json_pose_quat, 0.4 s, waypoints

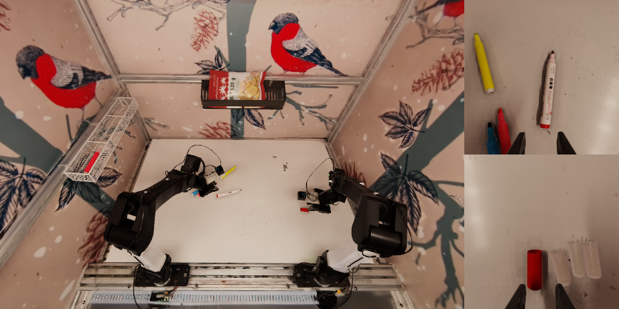R 274 -324 42, 10 31 -94, 99 -12 6, 27. L 344 121 98, 27 -57 -78, -91 -41 -1, 27. Camera -100 46 874, 64 0 -77, 0 -100 1
{"right": {"position": [0.274, -0.324, 0.042], "rotation": [0.085, -0.733, -0.659, -0.142], "gripper": 0.027}, "left": {"position": [0.344, 0.121, 0.098], "rotation": [0.177, 0.791, -0.513, 0.284], "gripper": 0.027}}

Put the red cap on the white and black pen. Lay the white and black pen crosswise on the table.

{"right": {"rotation": [0.085, -0.735, -0.658, -0.141]}, "left": {"position": [0.357, 0.077, 0.076], "rotation": [0.223, 0.742, -0.546, 0.317]}}
